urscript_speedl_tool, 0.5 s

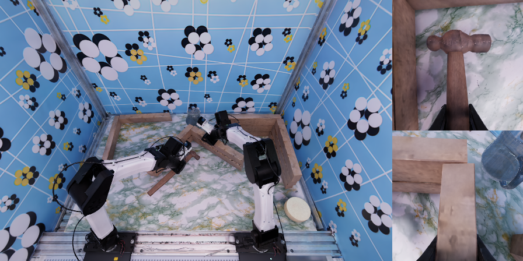R 40 796 609, -52 75 41, 59 -3 81, 35. L -86 810 450, 32 87 37, 75 1 -67, 26. Camera 882, -1 77 64, 100 1 0

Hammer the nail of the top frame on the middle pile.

speedl(in_tool([0.000, 0.000, 0.000, 0.00, 0.00, 0.00]), a=5) # right
rq_move(255) # right
speedl(in_tool([0.026, 0.000, -0.066, 0.00, -0.01, -0.01]), a=5) # left
rq_move(255) # left
